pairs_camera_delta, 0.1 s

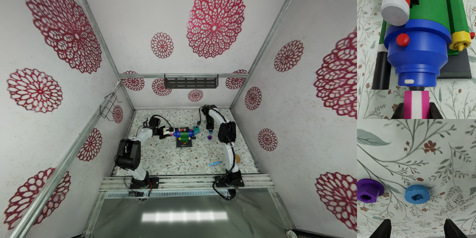R 307 86 993, 30 67 68, 21 -74 64, 57. L -74 129 897, 69 23 69, 7 92 -38, 26. Camera 878, 0 -65 -76

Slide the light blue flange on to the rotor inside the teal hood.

R: position x=+3 y=+3 z=+8 rotation rx=+1.1 ry=+0.0 rz=+0.8 grip=+1 | L: position x=+0 y=+0 z=+0 grip=-26
